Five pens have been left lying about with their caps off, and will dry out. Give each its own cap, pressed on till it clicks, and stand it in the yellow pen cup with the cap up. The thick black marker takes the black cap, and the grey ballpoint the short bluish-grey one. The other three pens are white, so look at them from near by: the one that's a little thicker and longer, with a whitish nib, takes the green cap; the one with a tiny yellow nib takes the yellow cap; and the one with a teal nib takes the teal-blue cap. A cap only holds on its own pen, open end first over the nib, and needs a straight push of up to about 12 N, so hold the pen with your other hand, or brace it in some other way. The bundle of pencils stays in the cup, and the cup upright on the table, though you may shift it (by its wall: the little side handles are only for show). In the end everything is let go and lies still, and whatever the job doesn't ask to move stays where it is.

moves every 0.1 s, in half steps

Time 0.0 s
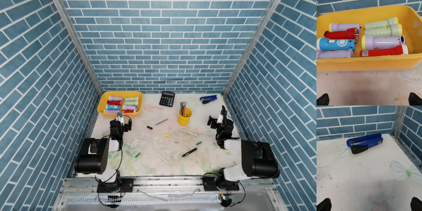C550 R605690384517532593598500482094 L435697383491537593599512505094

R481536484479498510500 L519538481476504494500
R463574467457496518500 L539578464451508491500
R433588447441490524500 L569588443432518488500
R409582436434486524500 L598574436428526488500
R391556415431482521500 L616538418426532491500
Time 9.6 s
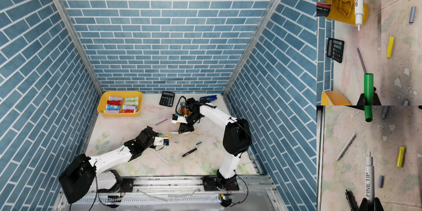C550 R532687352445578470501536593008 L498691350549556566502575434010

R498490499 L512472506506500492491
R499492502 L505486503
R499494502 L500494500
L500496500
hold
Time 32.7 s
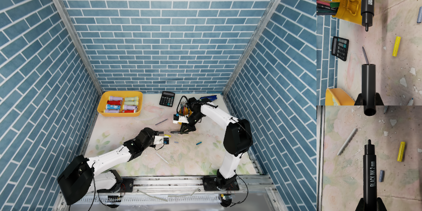C550 R535687351448580470500535594014 L498688351548554569505577436014

L502494501
hold
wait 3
R498498499 L503502495499502502490
R497498496 L506502492499504502490
R494498495502498501490 L510502489499506502490
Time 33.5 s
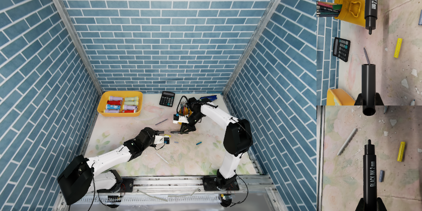C550 R535687351448580470500535594014 L499687351549553569505577437014

R491498491502496501490 L511502488499506502490
R489500490 L512504486499506502490
R489498490502494501490 L512504486499506502490
R493500492 L507504490
R496498495 L503504495
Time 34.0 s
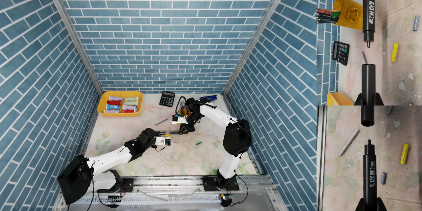C550 R533687350449580469498535594014 L501686349551553568503577437014

R497498496 L499504497
L501504498
L501504498
L501504498
L501504498
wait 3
R498500499 L502502496500502500490
R496500495500498500490 L505500494500504500490
R489498495 L512500495
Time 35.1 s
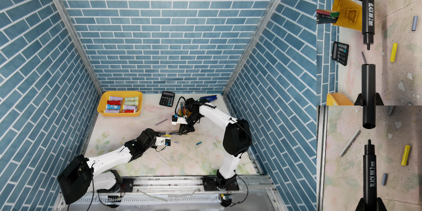C550 R532687349449580468497535593014 L501687349551554567502577437015

R484498496500502500490 L518500496500500500490
R479498498 L521500498
R475498501502506501490 L527498500498496499490
R446480504506500519490 L559466485502512483490
R421464509510496537490 L590436474504528466490
